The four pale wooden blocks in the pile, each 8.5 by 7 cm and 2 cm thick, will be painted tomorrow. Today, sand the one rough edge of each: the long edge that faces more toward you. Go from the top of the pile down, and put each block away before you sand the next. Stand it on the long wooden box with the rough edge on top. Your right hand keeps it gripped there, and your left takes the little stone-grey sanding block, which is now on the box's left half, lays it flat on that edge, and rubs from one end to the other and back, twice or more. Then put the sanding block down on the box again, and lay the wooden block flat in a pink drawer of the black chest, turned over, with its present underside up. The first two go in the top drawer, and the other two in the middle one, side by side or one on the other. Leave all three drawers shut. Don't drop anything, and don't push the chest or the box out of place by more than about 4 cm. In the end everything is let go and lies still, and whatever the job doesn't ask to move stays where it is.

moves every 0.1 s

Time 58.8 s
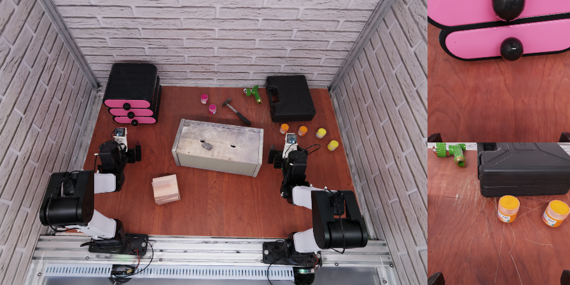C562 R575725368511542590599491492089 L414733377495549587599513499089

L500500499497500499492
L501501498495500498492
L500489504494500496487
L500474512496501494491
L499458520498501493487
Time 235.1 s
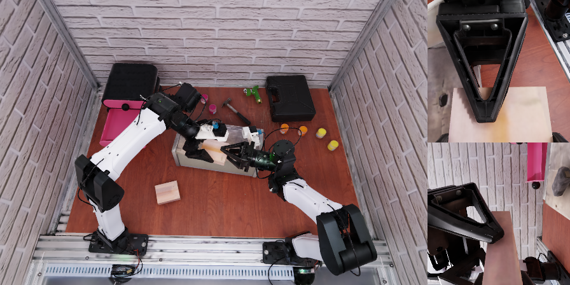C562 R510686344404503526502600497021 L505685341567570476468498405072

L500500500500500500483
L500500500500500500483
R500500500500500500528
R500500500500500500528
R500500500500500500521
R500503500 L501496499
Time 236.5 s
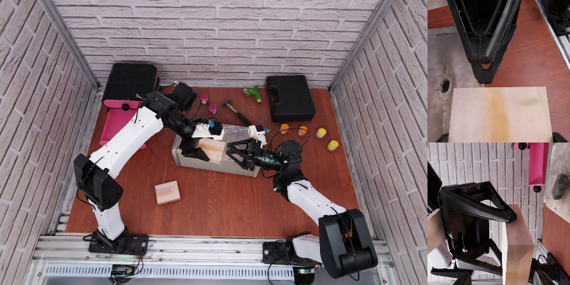C562 R516684344404501528501600500047 L500688345566572478473496404072

R529505482497496500500 L450493525503479497490
R522507486496497499500 L442491527504471497490
R516509489496498499500 L439490533505466497490
R506510491495497500500 L438495535505463498490
R502511491495497500500 L437499537505462499490
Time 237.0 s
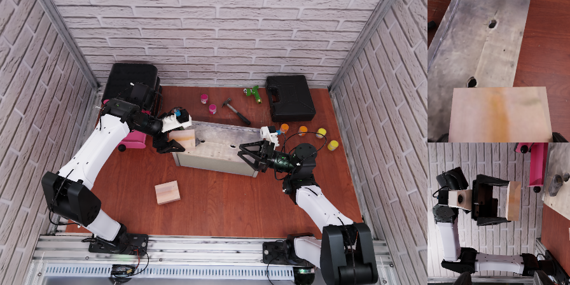C562 R524682342404501529501600502047 L478688354570571501507495400072

R499511492495497500500 L436501538504462500490
R499509494496498500500 L435500540505462501490
R499509494496498500500 L434498541506461501490
R500509494496498500500 L432498540506460502490
R500507495497498500500 L432498540506459502490
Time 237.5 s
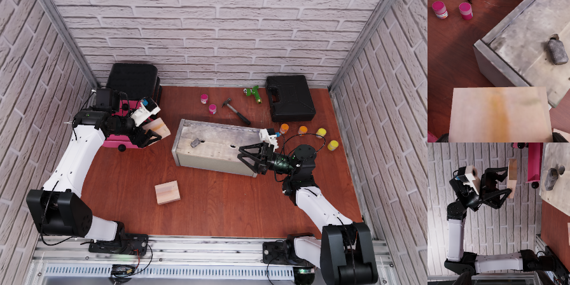C562 R524685341404501527501600499047 L450693368558573536558494419072

R500504497 L432498540507459502490
L436501537507458502490
L439502534508457503490
L444503531508457503490
L446501530509457504490
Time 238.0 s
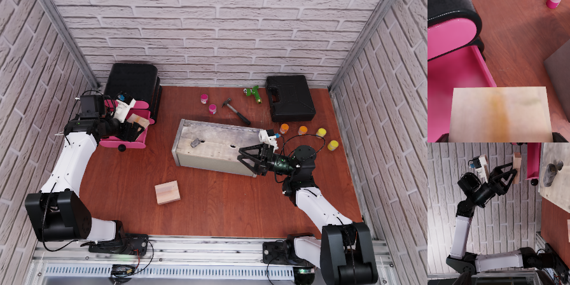C562 R524685340404501526501600498047 L430701377533575557590494456072

L448501529509459504490
L450501527509461504490
L460499522508470504490
L469499518507479504490
L478497515506486504490
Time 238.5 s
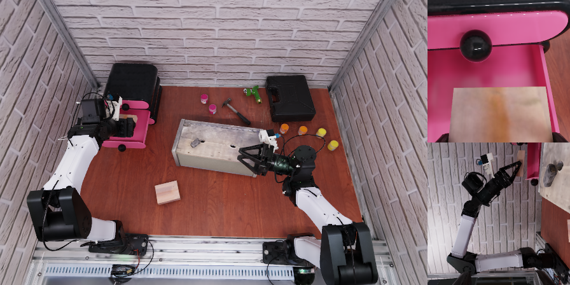C562 R524685340404501526501600498047 L419705382511576565599496488072

L483495512506491504490
L486493511506493504490
L487492510506494504490
L488492510506495504490
L489492510506495504490
